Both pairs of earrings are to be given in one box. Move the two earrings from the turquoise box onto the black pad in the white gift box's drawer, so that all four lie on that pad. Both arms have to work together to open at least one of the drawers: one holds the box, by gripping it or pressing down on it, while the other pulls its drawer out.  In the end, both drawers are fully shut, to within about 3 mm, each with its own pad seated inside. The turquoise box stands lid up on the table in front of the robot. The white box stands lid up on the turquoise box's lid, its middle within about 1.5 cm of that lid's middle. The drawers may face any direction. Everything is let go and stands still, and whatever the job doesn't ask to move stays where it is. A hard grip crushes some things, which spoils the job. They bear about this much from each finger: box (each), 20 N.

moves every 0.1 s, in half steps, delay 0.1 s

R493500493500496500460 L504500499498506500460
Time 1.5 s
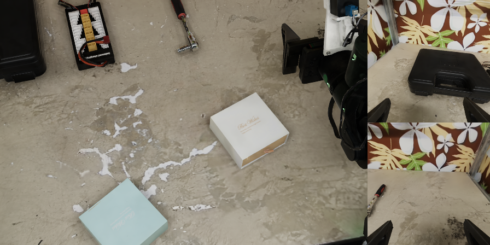C560 R549653386480520596598496521095 L399653352466521592593494536095

R485502485498492500460 L509502496496510499460
R466502467496482499460 L520504492492524498460
R448500453494472499460 L529506487488536498471
R430498441494462499460 L540516482482548498481
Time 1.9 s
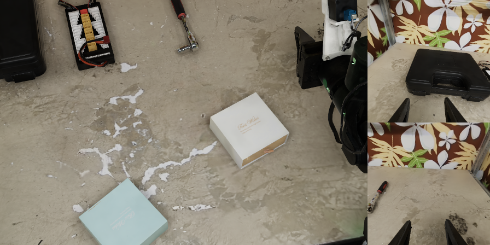C560 R548654383477522595597496524037 L400652352471521593595493531039

R425504436492460498473 L553526480476556499495
R421512435489458496489 L562536478471560500500
R419516435487458495500 L568538477471562500500
R444514454489470496500 L554528484478548500500
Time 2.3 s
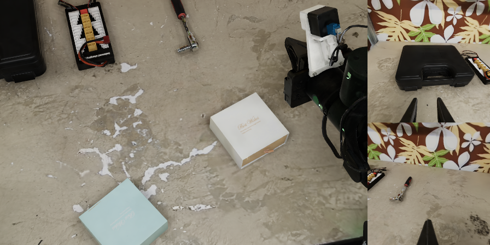C560 R537653374459523588590496543000 L404652349492528596599494510028

R447518451489470494500 L551518488481548502500
R443520446487468493500 L550512485483552503500
R430516433489460494500 L550508483483556505500
R429512429489458494500 L555506480483560505500
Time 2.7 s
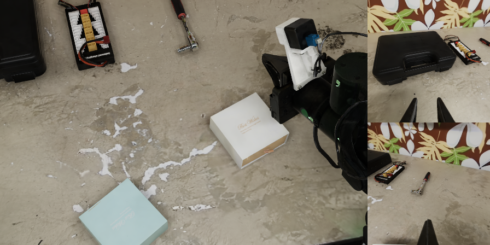C560 R527654367446528579582497557000 L410656347513538592599494489028

R431516427489458492500 L560508475482562507500
R433516426489458492500 L561510471482564507500
R436516424489460492500 L560514467482564507500
R438512424491460492500 L558516465480562506500
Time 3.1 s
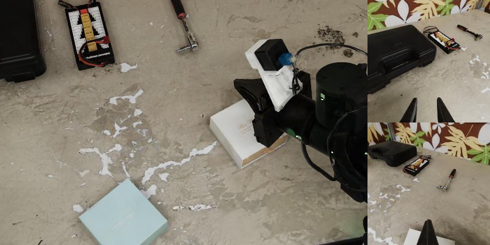C560 R517656355432534565568498573000 L417655346534545582593496463028

R440506423493460493500 L558516463480562506500
R439502425495460493500 L557514460482560509500
R457494451497472495500 L545512466487546504500
R457490451498472498500 L548512463487546504500
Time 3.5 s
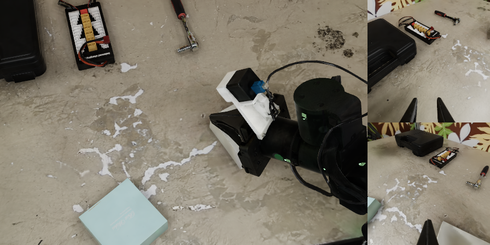C560 R508660343422541547551499586000 L422657343551554567581498441028

R454488446498470498500 L550510463487550504500
R458484453500474500500 L540502471491540502500
R457486449500472498500 L541500469491542502500
R456490442500470498500 L544502464491546504500
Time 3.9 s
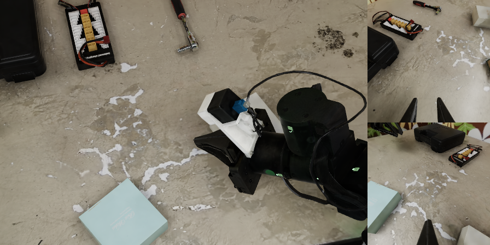C560 R503661335418544536539499592000 L426659341559560553568498427028

R461488451500474498500 L540500471491538502500
R460490447500472498500 L541500469491540504500
R456488442500470498500 L540502465489544506500
R459488449500474500500 L533502470489536504500
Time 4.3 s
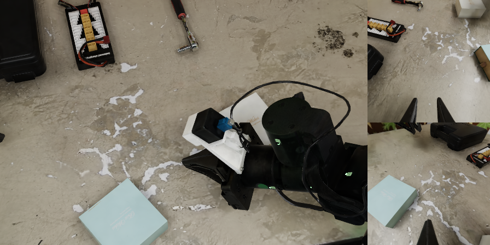C560 R498662326415548523526500596000 L431659339566564540552500415028

R459488449500474500500 L531506467488538508500
R455488448500472500500 L534508460488542510500
R450484443502470500500 L540508461487550514500
R453482450502472502500 L541508459489552514500
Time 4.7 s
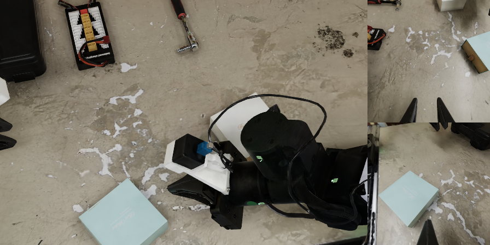C560 R493665317415552510513501599000 L436660337569568525534500406028

R459478459501478504500 L538510454489552516500
R464480466501480504500 L534510452489552516500
R467478471501482504500 L534508452488554518500
R470478476501484506500 L532508453490554518500
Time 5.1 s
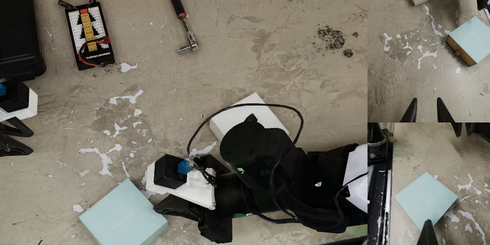C560 R489665311416554501502501600000 L443661335566575507508502400028

R475478483501488506500 L532508453490552518500
R480480488501492506500 L530508451492552519500
R481478492501494506500 L528508452492552519500
R483476495502494509500 L526506452492552519500
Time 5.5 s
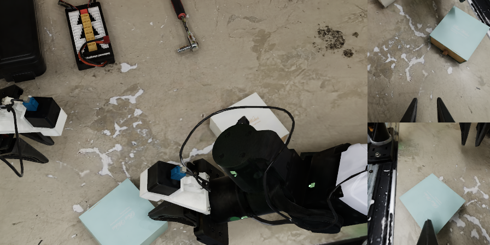C560 R488666309416554498499501600000 L450663332558581492481504402028

R483476495502494509500 L523506454494552519500
R483478495501494506500 L523506454494550519500
R485478495501496506500 L519506455496548520500
R489484496 L514504458495544517500
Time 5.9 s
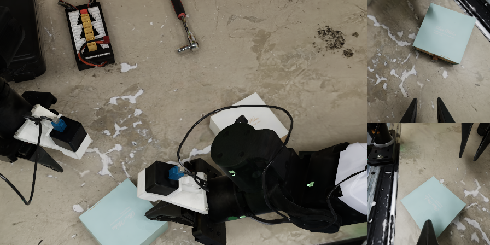C560 R486664308415553497497500600000 L456664329547586481455505411028

R498496498 L508502461493536515500
L503502464493530513500
L503502466491526513500
L503502466491526513500
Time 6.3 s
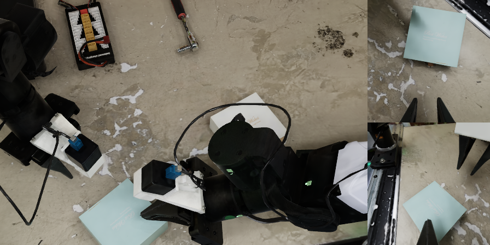C560 R485663308415552496496500600000 L460665327538590477439505421028

L502500468491524513500
L500500467492522511500
L498498469490520510500
L494498470488514508500
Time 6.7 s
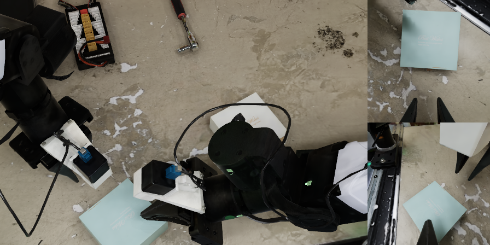C560 R485663308415552496496500600000 L462665325532592476430505428028

L491498474486508507500
L489498473487504506500
L489496473487504506500
L489496473487504506500
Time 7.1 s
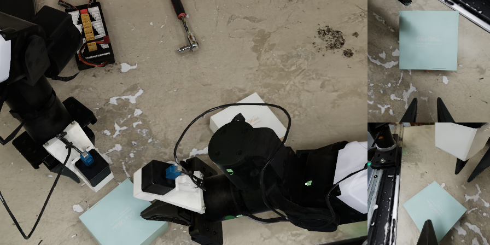C560 R485663308415552496496500600000 L462666325530592476428505431028

L489496473487504506500
L491496476487502506500
L492498480489502504500
L495498485493500503500
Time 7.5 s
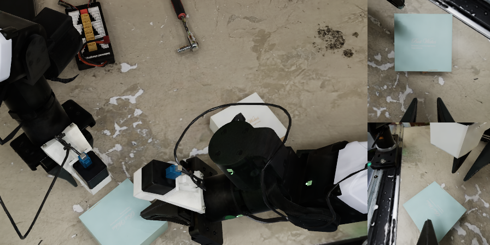C560 R485662308414552496496500600000 L462665323528592472427502431028

L498498491
L499498496
hold
hold
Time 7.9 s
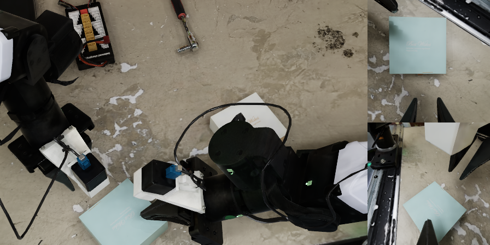C560 R485662308414552496496500600000 L461665322527591470427499432028

hold
R504514503 L504510501
R507524507 L506520501500500500500
R509538508 L509540504500502500500
R508542510 L511556504
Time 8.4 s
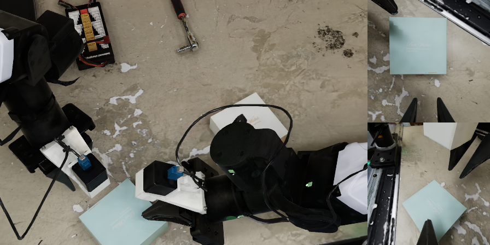C560 R486664308415552497496500600000 L461666322527591470427500432028

R503528507 L509554504
R495516503501498506500 L511548506
R492508500502496509500 L512540511504500499500
R494510499501496506500 L511540508
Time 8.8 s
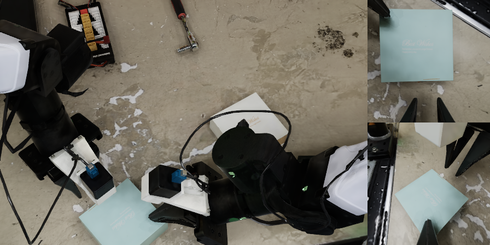C560 R487670309415553497497501600000 L463672322526591468425498433028

R498508500 L507536505
R496508499 L506528501
R498514500 L506520499
R500516498 L506516499
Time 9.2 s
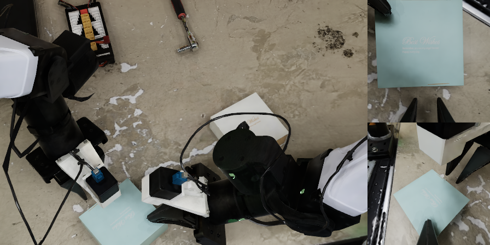C560 R487671310414551496496500600000 L464676322526591469425499434028

R502512498 L505514495
R505514497 L506514491
R505514497 L506512489
R505514497 L508510489
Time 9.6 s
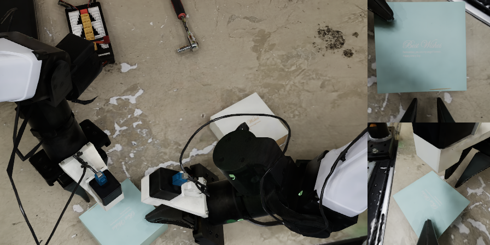C560 R486671310413550496496499600000 L465677322526591469425499434028

R507514497 L507508495
R507514497 L504506499
R507514497499500494500 L502506500
R507512497499500494500 L502506500
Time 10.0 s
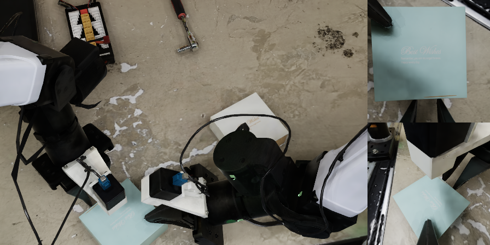C560 R486671310413549496495499600000 L466677321526591468425498434028

R507512497499500494500 L502506500
R506512499497502493500 L500506500
R506512499497502493500
R506512499497502493500
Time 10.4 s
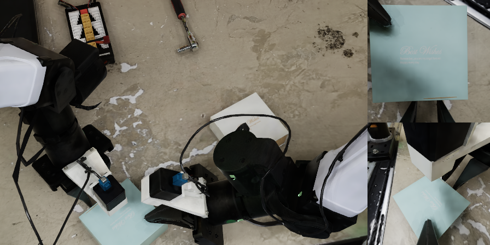C560 R486671310413549496495499600000 L466678320526591469425498433028

R506512499499502494500
R506512499499502494500
R508512502499502494500
R506512501
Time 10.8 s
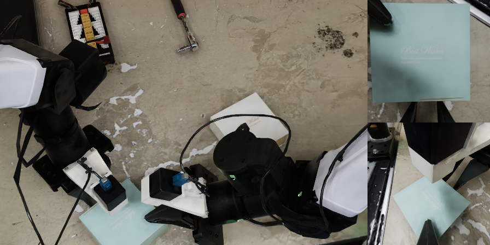C560 R486671310413549496495499600000 L466678321526591469426499433028

R506510499
R506508499
R504508501
R504508501
R504508501
R504508499
R504508499
R504508501
R504506501
R504506501
R504506501
R504506501
R504508501 L502498498500502498500
R504512501 L505498495
R504512499 L507498493
R504512499 L510498492
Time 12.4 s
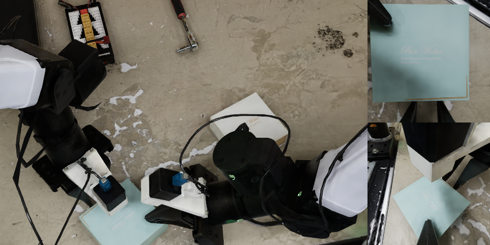C560 R486671310413549496495499600000 L466678320526592469426499433028

R504510499 L511498494
R504510499 L511500496
R504510499 L509500498
R504510499 L508500500
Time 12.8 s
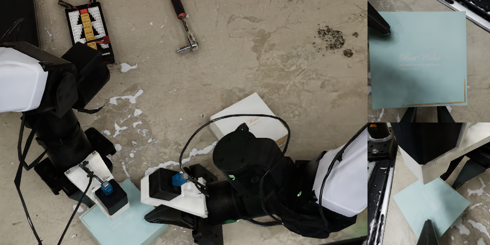C560 R486671310413549496495499600000 L466678319526592469425499434028

R504510499 L506500499500500498480
R504510499 L506500501500500498480
R504510499 L506500501500500498490
R506512501
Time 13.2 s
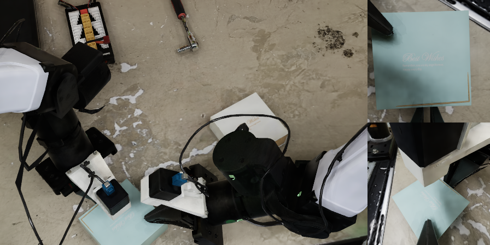C560 R486671310413549496495499600000 L467678319526592470425500434010

R506512499
R506512499
R506512501
R506512499
R506510501
R506510501
R506510499
R506512499
R506510499 L500500502498498500500
R506510499 L495500503
R506512501 L486500509498494500500
R506512501 L476500516498490500500
R506510499 L463502523498486500500
R506510499 L451502529500484500500
R506512499 L459502522500490502500
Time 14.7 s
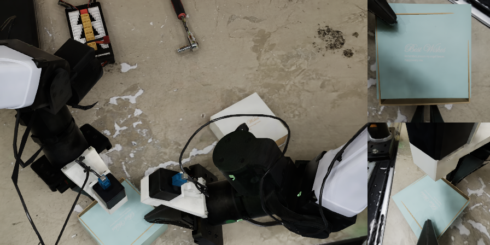C560 R486671310413549496495499600000 L465678322529591471429500430010

R506512499 L462504517500494502500
R506512499 L462504515499496504500
R506510499 L458504516
R506512499 L461506513
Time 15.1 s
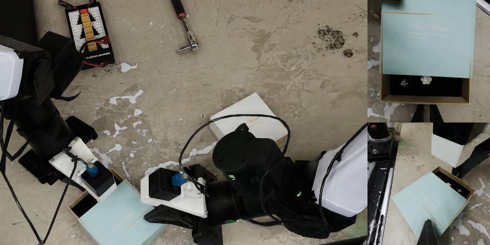C560 R486671310413549496495499600000 L461677325532591473433501426010

R506512499 L463506511499500506500
R506512499 L465506511499500506500
R506512499 L463506513499500506500
R506512499 L463506513498500508500
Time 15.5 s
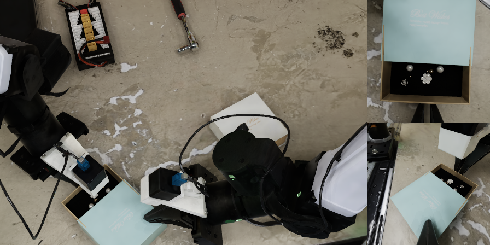C560 R486671310413549497495499600000 L458677326534590473435502424010

R507512497 L465508509498502508500
R507512497 L467508510498502508500
R509512498 L467510512498502510500
R509512498 L467510510498502510500
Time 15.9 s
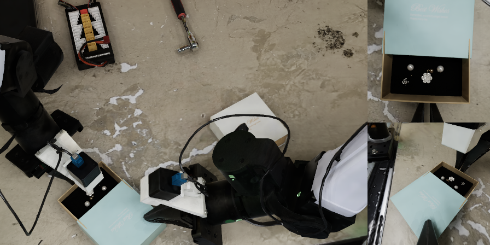C560 R486671310413549497496499600000 L457677327535590474436502424010

R507512497 L472510509500502510500
R507512497 L475510505500504510500
R507510497 L477510504498504510500
R507510497 L477510504500504510500
R507510497 L477510504500504510500
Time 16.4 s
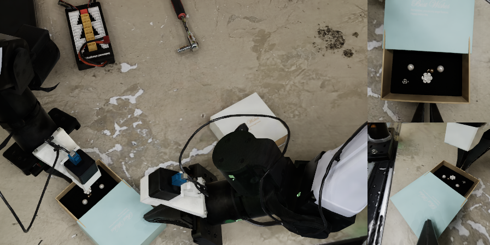C560 R486671310413549497496499600000 L456677328535590474436502423010

R509512498 L477510504500504508500
R507510497 L481508502498502508500
R507510497 L484508499499502506500
R509512498 L486506497499502506500
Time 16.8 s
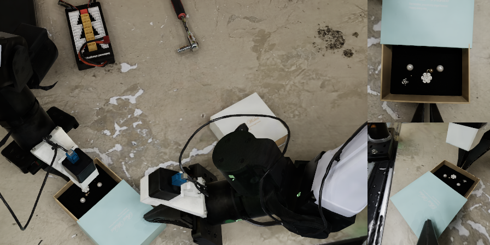C560 R486671310413549497496499600000 L455677329534590473435502424010

R507512497 L488504498499500506500
R509512498 L489504496499500506500
R509510498 L491504496
R507510497 L491504496
R507512497 L493504496
R509512498 L493504496
R509512498 L493504496
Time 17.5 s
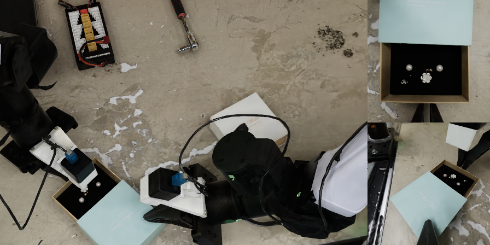C560 R486671310413549497496499600000 L454678329533590473435501424010

R509512498 L495504497
R509512498 L494504499
R509512498
R509512498
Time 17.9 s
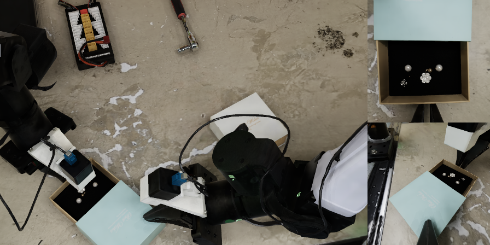C560 R485671310413549497496499600000 L453678328531591473435500424010

R509512498
R507510495
R507510495
R509510498
R509510498
R509510498
R507510495
R507510495 L504500501500500498518
R507510495 L504500501500500498518
R509510498 L510496500499500496511
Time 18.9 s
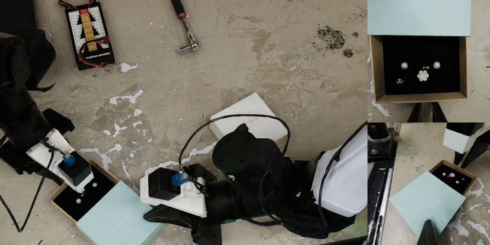C560 R486671310413549497496499600000 L451679328528592473435497424021

R509510498 L522488504502500490500
R509510498 L524486505502500488500
R507510495 L522486504502500488500
R507498495 L519476508502500490500
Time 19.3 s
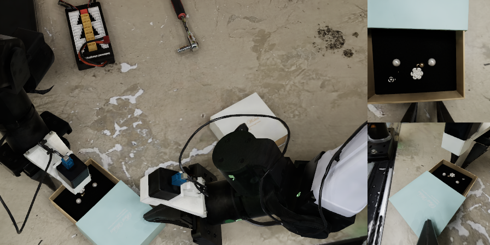C560 R486671310413549497496499600000 L450680328527592472435496424027

R509486498 L512464511502500492500
R507466497497500495528 L508440512503500495500
R502444498498498500528 L505422507
R500426500498502502519 L506408501501500494473
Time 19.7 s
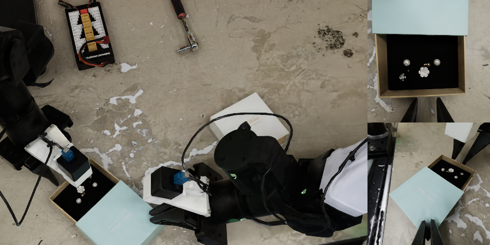C560 R489672310416554498498500600017 L452676329529592472435497424027

R491406506500504510500 L508402500501498494473
R487390524507516518500 L530422504496492491490
R493392537509526518500 L550440506490486488500
R506408542507532516500 L571464514485476483500
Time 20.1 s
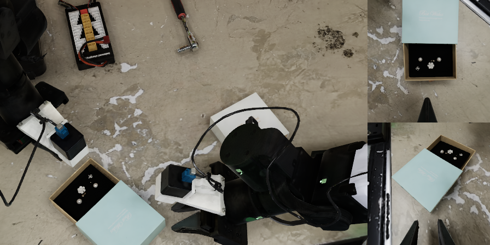C560 R497671310425566501503503600027 L454664331532591474436501423000

R509416545507536516500 L586480519482472480500
R496416542506530520500 L576494519481472482500
R493414546508532522500 L580496526482470480500
R493412547508534522500 L587492536486468477500
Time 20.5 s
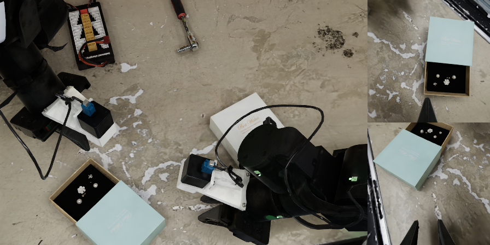C560 R507671313435575513519500598027 L464661333541586470443498418000

R482406547509530526500 L584492537490470478500
R484404550509532528500 L588492540493470476500
R488406553507536528500 L593492543493468474500
R482406547508532530500 L585490543495472475500
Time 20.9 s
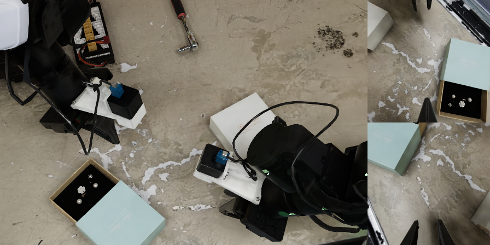C560 R515672317445581522534498594027 L475661336551581471454497411000

R484406550508534530500 L591490547495470473500
R488410553507534528500 L596488552496468471500
R482410551508532530500 L588488550495472473500
R486412552509534528500 L592488549496472471500
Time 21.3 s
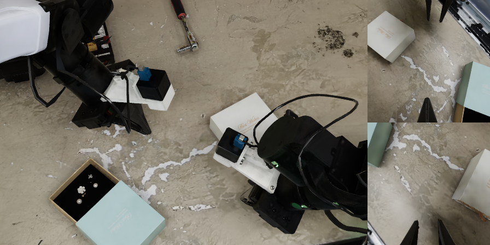C560 R523671321456585529549496587027 L486661340562574475466497406000

R491414555507538528500 L596488552496470469500
R479414553510530533500 L579486544499476473500
R483416556510534531500 L579488542499476473500
R490420559511536529500 L580492540497474473500
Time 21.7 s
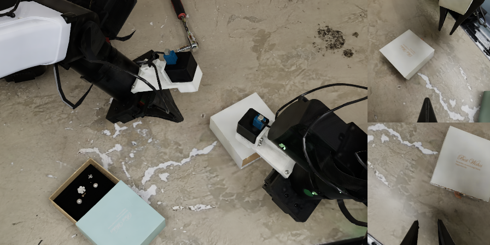C560 R531670324468589533564494577027 L498661345572567481477498403000

R475418556512528531500 L562496535498480477500
R478426559512528531500 L565496533500480478500
R476434558515526529500 L560494534502482478500
R476436560515526529500 L558494534502482478500
